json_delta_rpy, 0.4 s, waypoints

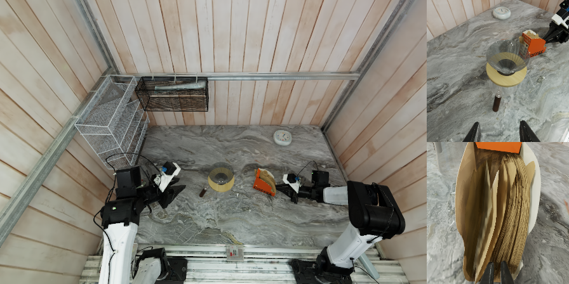R 330 -203 47, 36 85 -40, 92 -38 1, 8. L 235 220 276, 57 -64 -52, -74 -67 1, 37. Camera -65 73 892, 62 4 -78, 2 -100 -3

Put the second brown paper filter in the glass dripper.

{"right": {"position": {"x": -24.0, "y": -34.4, "z": 143.3}, "rotation": {"roll": -0.8, "pitch": 1.3, "yaw": -0.2}, "grip": 0.06}, "left": {"position": {"x": -0.1, "y": -0.1, "z": 0.1}, "rotation": {"roll": -0.1, "pitch": 0.1, "yaw": 0.0}, "grip": 0.41}}
